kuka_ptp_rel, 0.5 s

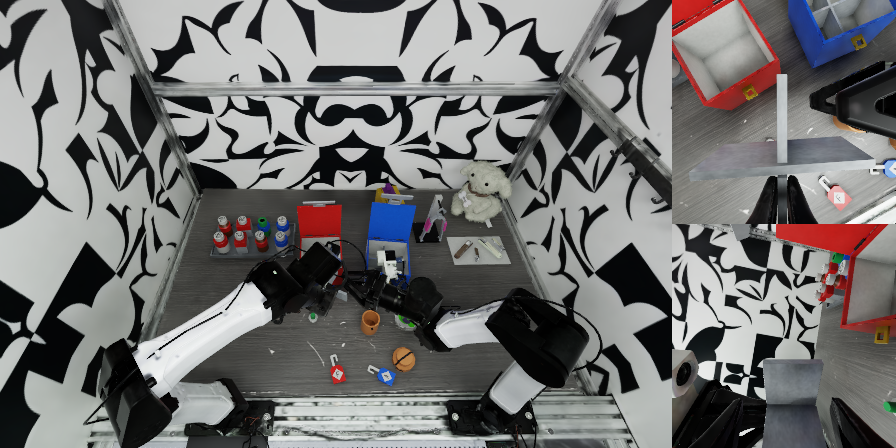R joints 42 96 29 68 -22 81, 269 32 180, 43 90 0, 16 -7 -98, 62. L joints -47 74 67 -54 -11 -16, 231 98 187, 44 -22 -87, -48 -88 -2, 6. Camera -128 72 892, 63 -1 -78, -1 -100 1

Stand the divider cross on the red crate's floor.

R: PTP_REL {A1 -8.77, A2 -21.35, A3 -4.66, A4 -27.93, A5 -5.70, A6 -10.58}
R: GRIP(62.0)
L: PTP_REL {A1 -1.40, A2 6.60, A3 8.38, A4 -4.30, A5 -1.96, A6 -7.16}
L: GRIP(2.2)
